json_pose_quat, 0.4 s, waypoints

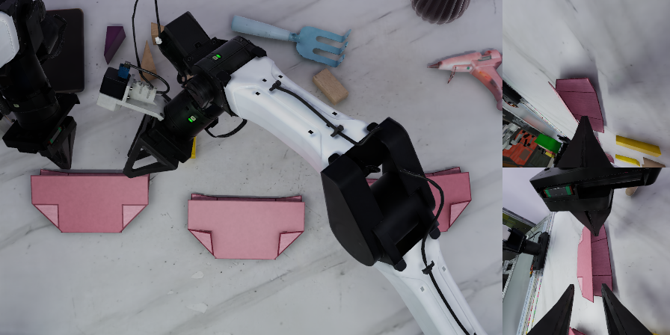R 328 148 77, -38 72 -58, 83 -1 -56, 36. L 337 257 54, -37 -15 -92, 91 -27 -32, 0. Camera -3 -1 850, 38 -2 -92, -1 -100 2
{"right": {"position": [0.328, 0.148, 0.077], "rotation": [0.452, -0.707, -0.538, -0.078], "gripper": 0.036}, "left": {"position": [0.337, 0.257, 0.054], "rotation": [0.057, -0.773, -0.600, 0.197], "gripper": 0.000}}

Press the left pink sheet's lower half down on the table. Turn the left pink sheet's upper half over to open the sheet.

{"right": {"position": [0.319, 0.151, 0.056], "rotation": [0.452, -0.706, -0.540, -0.079]}, "left": {"position": [0.333, 0.254, 0.031], "rotation": [0.057, -0.777, -0.596, 0.193]}}
